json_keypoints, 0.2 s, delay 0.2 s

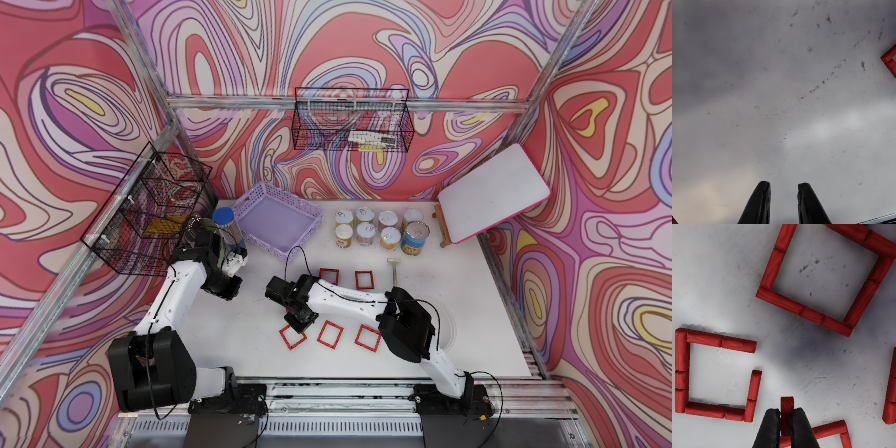R 205 108 49, 12 7 -99, 74 -67 4, 6. L 261 325 122, 15 -6 -99, -36 -93 0, 19. Camera -101 17 896, 63 0 -78, 0 -100 1
{"right": {"points": [190.5, 99.5, 167.7, 195.1, 116.6, 48.3, 214.1, 99.3, 49.3]}, "left": {"points": [242.7, 332.5, 240.6, 253.7, 307.1, 122.2, 267.6, 343.2, 122.1]}}

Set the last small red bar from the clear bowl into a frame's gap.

{"right": {"points": [187.0, 117.7, 163.3, 197.9, 132.2, 44.2, 210.9, 117.1, 45.2]}, "left": {"points": [242.6, 332.2, 240.6, 253.5, 306.9, 122.2, 267.5, 343.2, 122.1]}}
